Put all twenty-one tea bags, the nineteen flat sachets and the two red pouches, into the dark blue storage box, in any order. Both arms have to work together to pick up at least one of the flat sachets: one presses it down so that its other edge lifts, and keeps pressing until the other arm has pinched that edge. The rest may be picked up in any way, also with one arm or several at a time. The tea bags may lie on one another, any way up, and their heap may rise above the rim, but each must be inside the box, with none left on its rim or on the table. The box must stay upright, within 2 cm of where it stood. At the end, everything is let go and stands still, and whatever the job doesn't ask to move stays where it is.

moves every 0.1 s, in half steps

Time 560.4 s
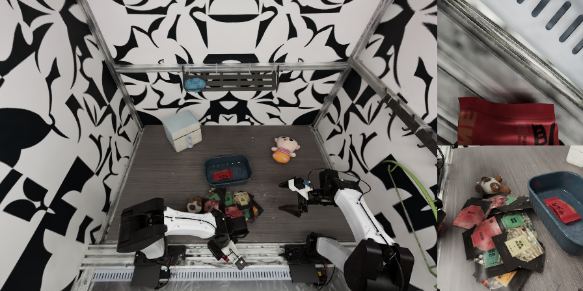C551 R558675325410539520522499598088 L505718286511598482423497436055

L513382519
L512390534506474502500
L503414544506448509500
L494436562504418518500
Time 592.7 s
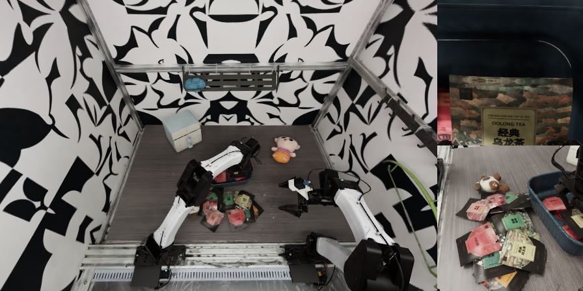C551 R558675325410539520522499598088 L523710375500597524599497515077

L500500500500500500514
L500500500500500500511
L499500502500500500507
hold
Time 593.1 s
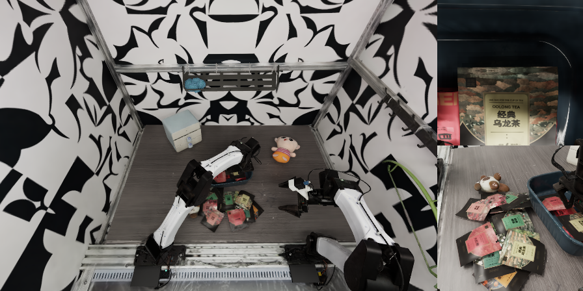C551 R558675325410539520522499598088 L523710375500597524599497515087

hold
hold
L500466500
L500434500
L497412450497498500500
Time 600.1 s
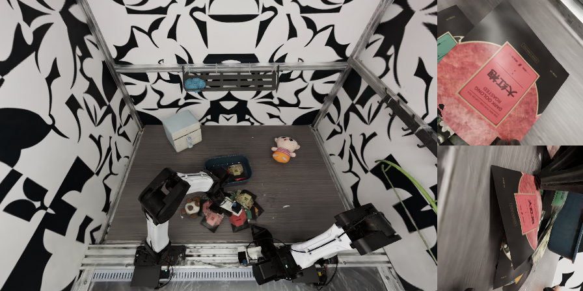C551 R535712304464552577476415546042 L513718321549577460439498421000

L498516506
L498514506
L496514505
L496514505
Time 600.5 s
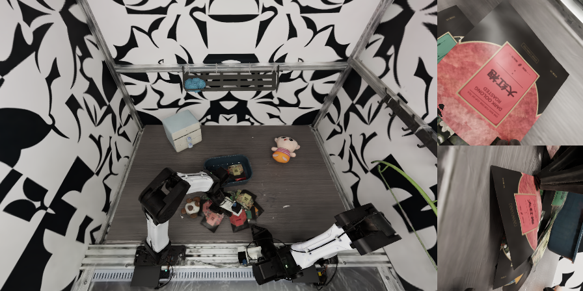C551 R535712303464552577476415546042 L513718321549577460439498421000

L498514506
L498514506
L498514506
L498514506
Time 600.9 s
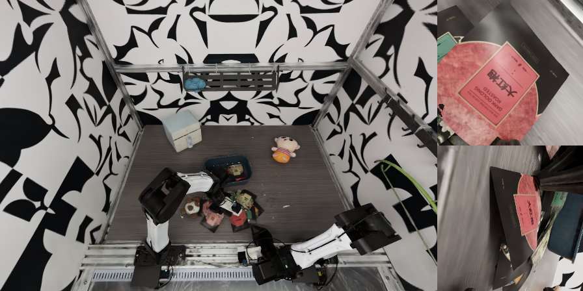C551 R535712303463552577476415547042 L513718321549577460439498421000

L498514506
L498514506
L498514506
L498514506
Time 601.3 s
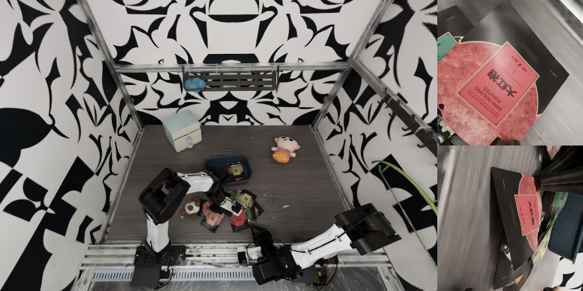C551 R534712303463552577476415547042 L513718321549577460439498421000

L498514506
L498514506
L498514506
L498514506
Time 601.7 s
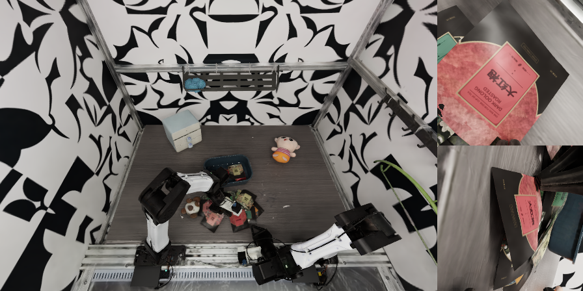C551 R534712303463552577476415547042 L513718321549577460439498421000

L498514506
L498514506
L498514506
L498514506
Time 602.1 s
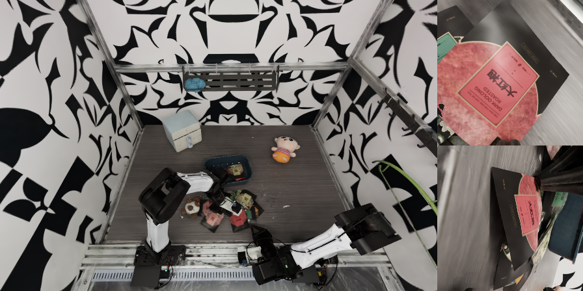C551 R534712303463552577476415547042 L513718321549577460439498421000

L498514506
L498514506
L498514506
L498514506
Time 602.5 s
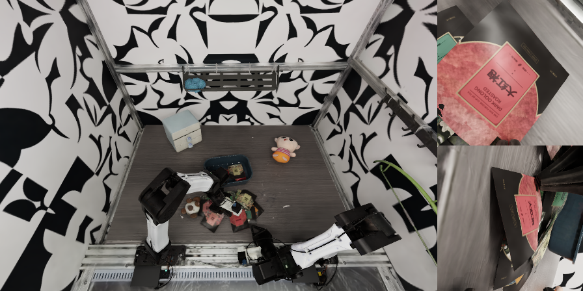C551 R534712303463552577476415547042 L513718321549577460439498421000

L498514506
L498516506
L498514506
L498514506
L498516506
L498516506
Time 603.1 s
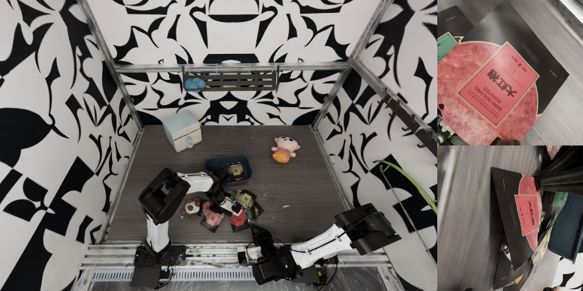C551 R534712303463552577476415547042 L513718321549577460439498421000

L498514506
L498514506
R493502512 L498514506
R486504527 L498514506
R482506534 L498514506
R482508534 L498514506
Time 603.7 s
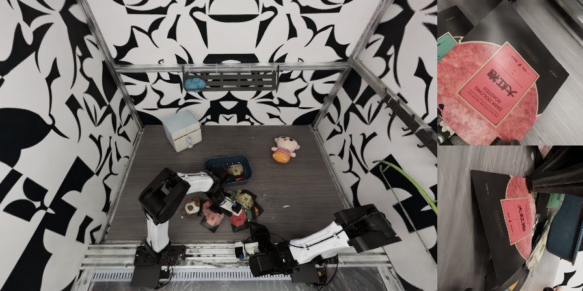C551 R533712307465552578479415548042 L513718321549577460439498421000

R483510530501492498500 L498514506
R480508530501492498500 L498514506
R486508519501492498460 L498514506
R490506507501492498460 L498514506
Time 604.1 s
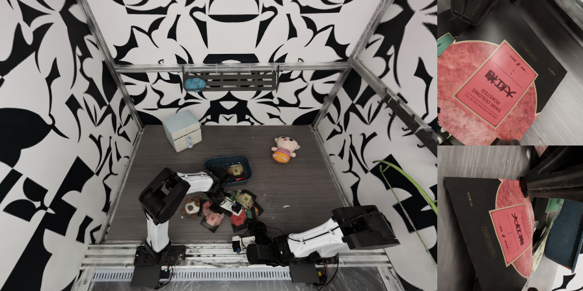C551 R531712313466551579477414546013 L513717321550576460439498420000

R494504498500492500478 L498516506
R493510492493494502495 L495522506507502508500
R497518488488494503500 L495522504507502508500
R498520486486494502500 L495522504507502508500
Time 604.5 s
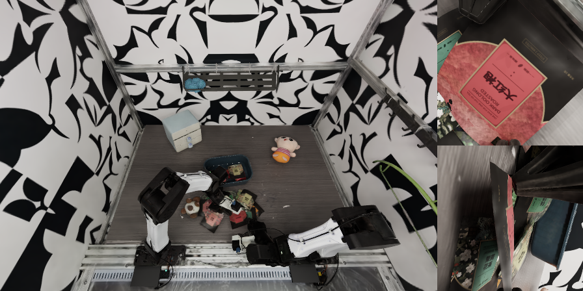C551 R530710314465547581476412541001 L513717322552576460440498420000

R498522486485496504500 L495522504506502509500
R498522486485496504500 L495522504506502509500
R498522486485494504499 L495522504506502509500
R498522486485494504499 L495522504507502508500
R498522486485494504499 L495522504507502508500
R498522486485496504499 L496522502507502508500
R498522486485496504499 L496522502506502509500
R498522486485496504499 L495522504506502509500
R498522486485496504499 L496522502506502509500
R498522486485496504499 L496522502507502508500
R498522486485496504499 L497500500507502508500
R498524486485496504499 L500478497506502509500
R498524486485496504499 L500450500507502508500
R498524486483494503499 L500424500507502508500
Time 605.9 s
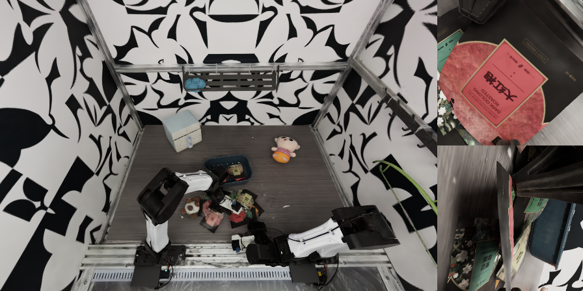C551 R530709314465546582478411541000 L512715322549578461440498420000

R501496488484494501500 L501402498
R503468490484494498500 L504388498
R502434494487494498500 L480388497502486497540
R500406503492496497500 L454392496504472495540
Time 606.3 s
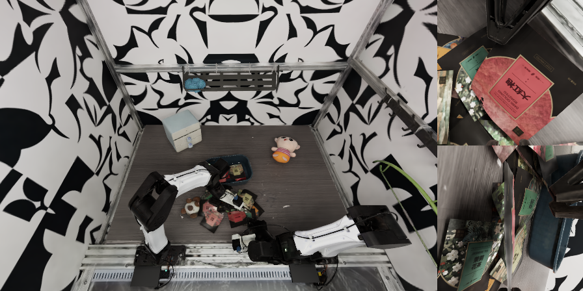C551 R528703313462551577480414547000 L512702323551579465441502419025

R497390535496496492500 L406400496502446487540
R494386560499494487500 L372412506500424480540
R478420605499490484500 L355422508494414468540
R456456629497484483500 L366420511492414457524
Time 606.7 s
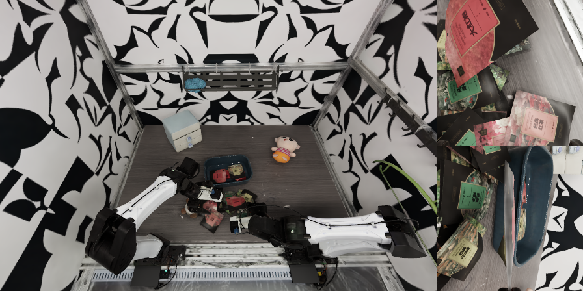C551 R527687326465554577482416550000 L490690326567574492478509403083

R437488647498480486500 L381420507487426446507
R413492650499474492500 L391422500484436441500
R398478653502470501500 L420432491484456444500
R392464659506470509500 L447440481491474449500
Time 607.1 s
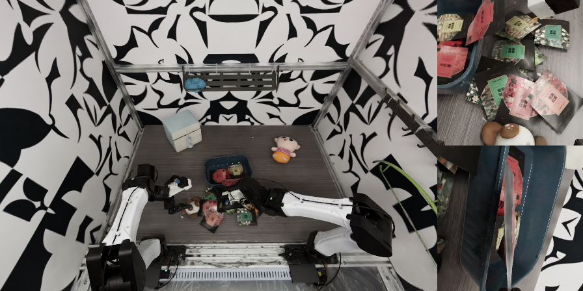C551 R520691352469562572472422556000 L468682330579558520522503403087

R400466647507474510500 L485452477497494460500
R415476634507478508500 L507458480503504472500
R437510583508480506500 L515462486507506483500
R457540543506484505500 L513464492508504489500
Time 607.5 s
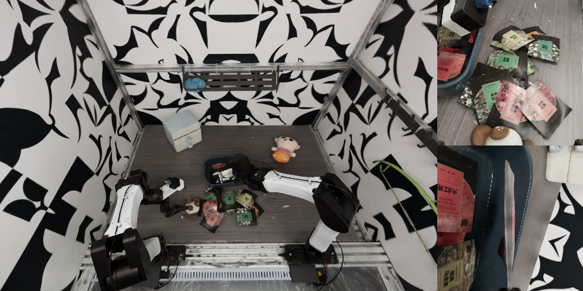C551 R510692372464562570471421554000 L466680328585550519523497403087

R475550511508488503500 L510468497507502490500
R485546504508492503500 L508470499506500492500
R490524503508494503500 L507474500505500494500
R491502506509496504500 L504482501
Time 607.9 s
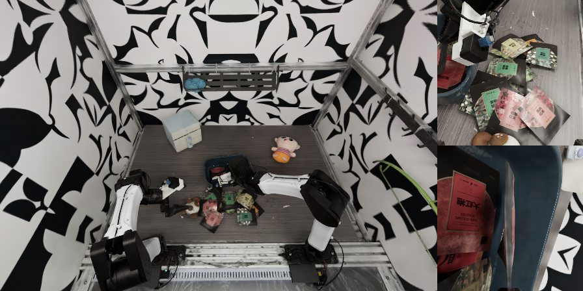C551 R508700372462562568469422554000 L467677327586547520523499403087

R490490507508496506500 L502490501
R494492505508498503500
R495496504506498502500
R496498502
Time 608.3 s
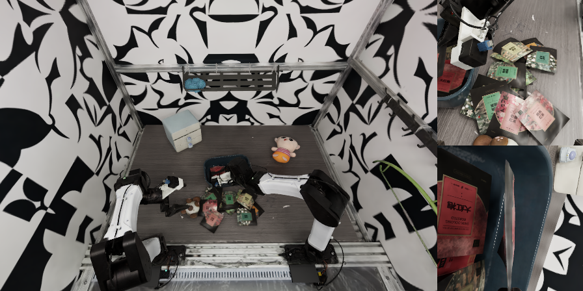C551 R507699373460560569470420552000 L468676327587546520523499403087

hold
hold
hold
hold
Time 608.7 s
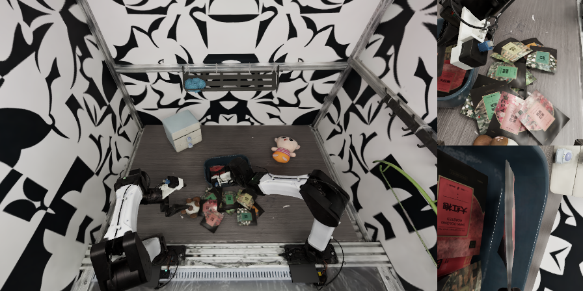C551 R507698373459559570470419551000 L468676327587546520523499403087

hold
hold
hold
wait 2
R501502498498500499524
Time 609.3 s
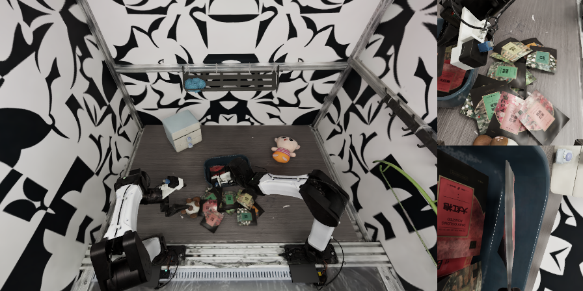C551 R507699373459559570470419551000 L468676327587546520523499403087

R501502498500498500524
R501502498498498499517
hold
hold
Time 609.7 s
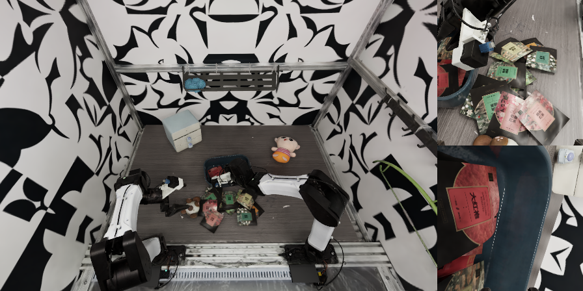C551 R507699373460559570470419551022 L468676327587546520523499403087

hold
R502494497
R505490494
R509482484
R513472475
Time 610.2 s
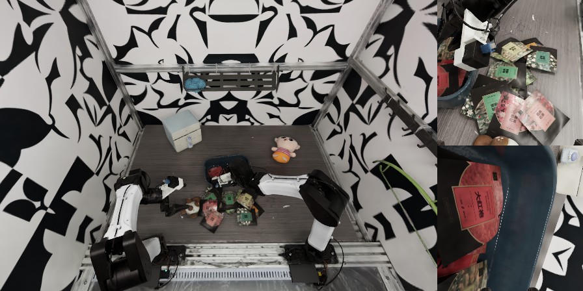C551 R508700372460560569469420552022 L468676328587546520523499403087

R520462465
R520448463
R514424473504502505500
R511408485504504505500
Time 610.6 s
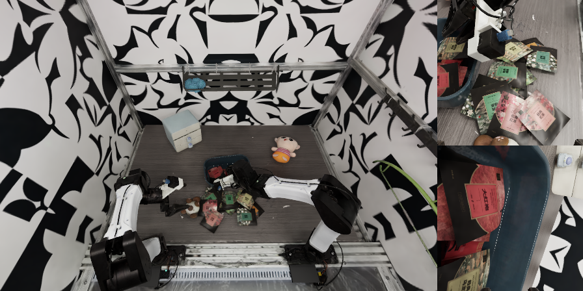C551 R510695367459561568467420551022 L468676328587546520523499403087

R530408475490504517540 L513510492488494513500
R548406465478504531540 L526516484476486527500
R582424436458502551540 L547528473457470548500
R606452412438500564526 L554542467442452562500
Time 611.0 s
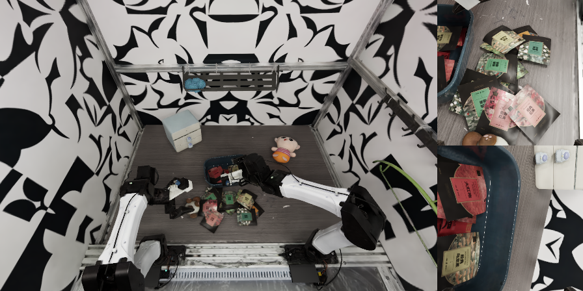C551 R516682364453559566478420556070 L473676324581556516521498402087

R618488386422494569517 L552558473434426573500
R606496372414488574505 L549566484433406585500
R595494364410484576500 L550562492444392593500
R589488357407480576500 L553548499460382599500
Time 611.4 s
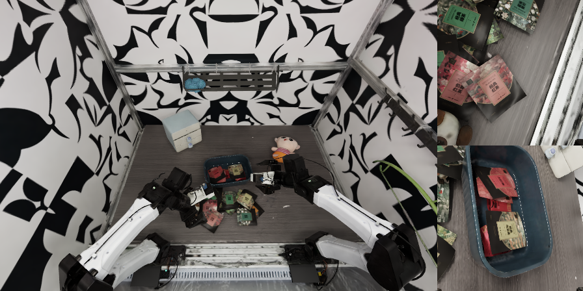C551 R542679350434559546508445583086 L484684314550587502541479411087

R582484354409476574500 L545538506478386591500
R574482351409474574500 L535532506492394579500
R551478362423472565500 L509522511504416555500
R532462382439474560500 L486506519512438528500
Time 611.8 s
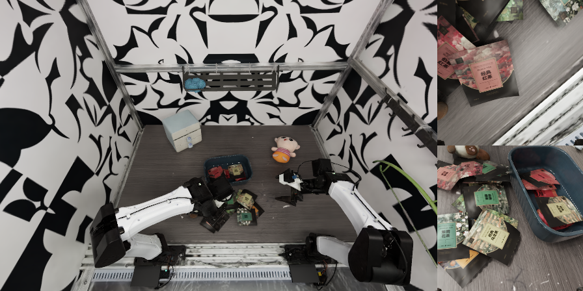C551 R559681336417552520516487598086 L492690311513599504574493433087

R502454412467478545500 L471498523512460514500
R489452437484486533500 L480496517510476507500
R482454460496492522500 L488494513508486503500
R487460478498496516500 L491494513509490501500
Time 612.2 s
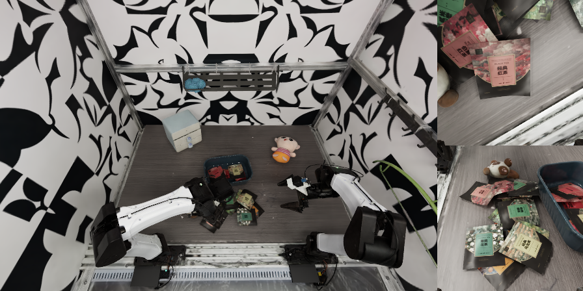C551 R560679328410544509509498600086 L490690312508599508581498442087

R489466485496500512500 L495494511507494500500
R491468489496502512500 L497494508
R494474491496502509500 L499496504
R496482492495502506500
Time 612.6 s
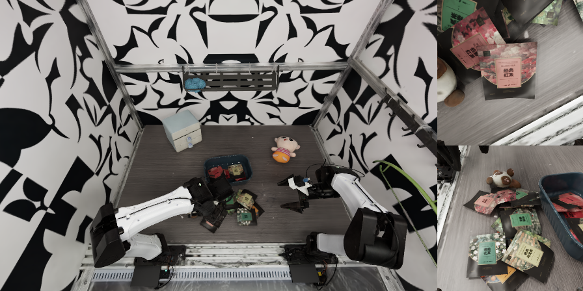C551 R559676327409540508508498600086 L489690314507599511583500444087

R496490495
R498496496
hold
hold
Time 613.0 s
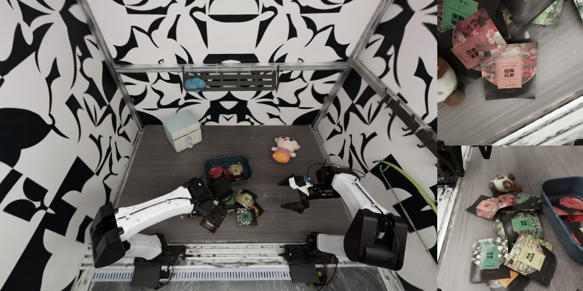C551 R558675327408538508508499600086 L489689314507599511583500444087

hold
hold
hold
hold
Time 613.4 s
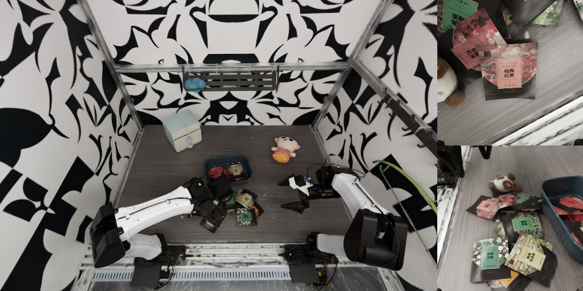C551 R558675327408538508509500600086 L489689314507599511583500444087

hold
hold
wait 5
L500524497505500496500
L497546498511498491500
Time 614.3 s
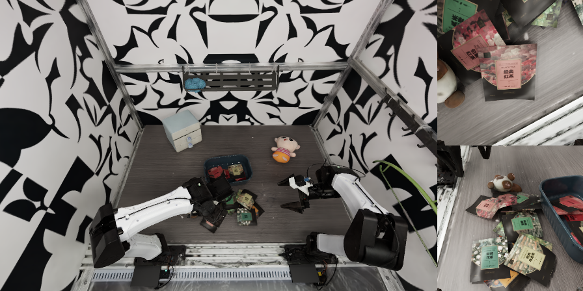C551 R558675327408538508509499600086 L489690314509599512583499444087

L492584494521496488500
L488610496527492487500
L497600500528492486500
L509578511527490483500
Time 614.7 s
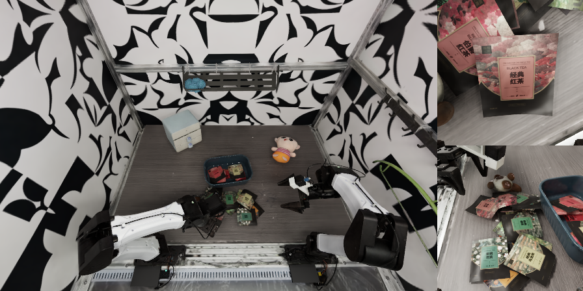C551 R558675327408538508509499600086 L485704311512597519583501444087

L520548517522492484500
L519534514515494489500
L514528508509496494500
L506530502506496499500
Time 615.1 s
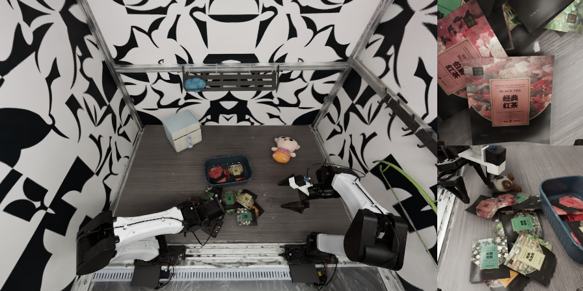C551 R558675327408538508509499600086 L488709313519594528584499445087

L497532498
L492528494
L491522496
L489522495
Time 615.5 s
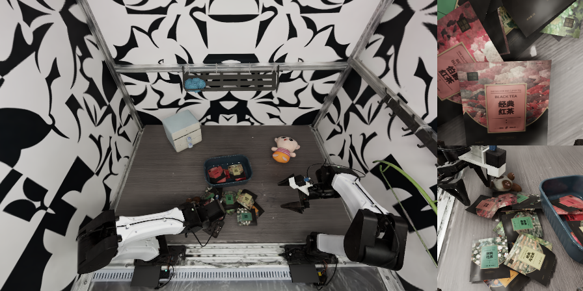C551 R558675327408539508509499600086 L489710313520594529584498446087

L486522495501498506500
L486522495500498507500
L486518495498498506500
L494510498
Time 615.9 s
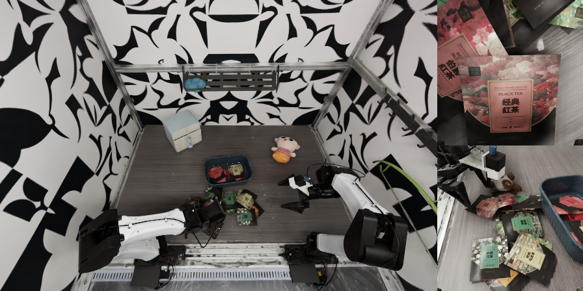C551 R559675327408539508509499600086 L488712313518594528584500446087

L497504498
hold
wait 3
L501506498
L503510500
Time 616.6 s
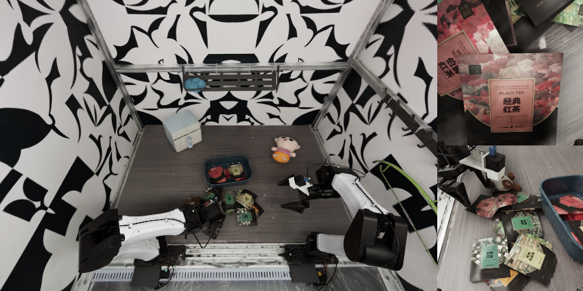C551 R559675327408539508509499600086 L488713312517594528584500446087

L503516500
L504516501
L504516501
L506514502
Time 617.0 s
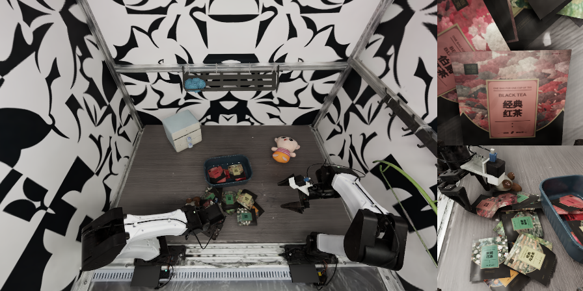C551 R559675327408539508509499600086 L487716312517595528584501446087

L506512502
L506512502
L504512501
L504514501
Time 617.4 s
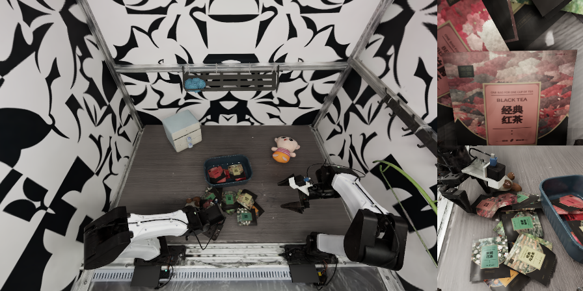C551 R559675327408539508509499600086 L487718312517594528584501446087

L504514501
L506512502
L504512501
L504512501
